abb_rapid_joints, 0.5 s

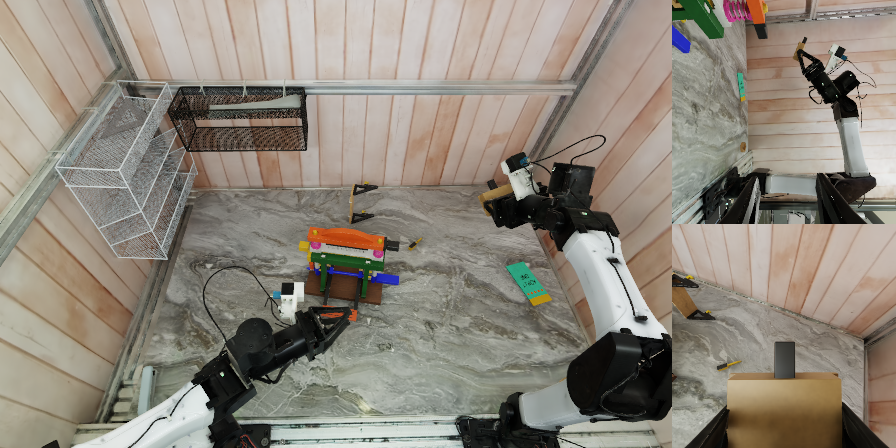R joints -9 85 82 -33 -18 -24, 438 -329 278, 80 18 -58, 32 -94 14, 71. L joints -49 41 19 19 13 -86, 173 47 235, 46 -89 -5, -2 -7 100, 41. Camera -123 71 887, 63 -2 -78, -2 -100 0
T_ROB_R: MoveAbsJ [-9.5,85.2,81.9,-33.3,-17.8,-23.7], vmax, fine, tool0;
T_ROB_R: g_MoveTo 71.5;
T_ROB_L: MoveAbsJ [-49.2,41.1,18.7,18.9,13.3,-86.3], vmax, fine, tool0;
T_ROB_L: g_MoveTo 40.8;

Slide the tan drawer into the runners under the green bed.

T_ROB_R: MoveAbsJ [0.4,70.8,59.7,0.4,-32.5,-49.6], vmax, fine, tool0;
T_ROB_R: g_MoveTo 42.8;
T_ROB_L: MoveAbsJ [-49.8,43.9,19.4,20.2,15.6,-85.6], vmax, fine, tool0;
T_ROB_L: g_MoveTo 41.0;
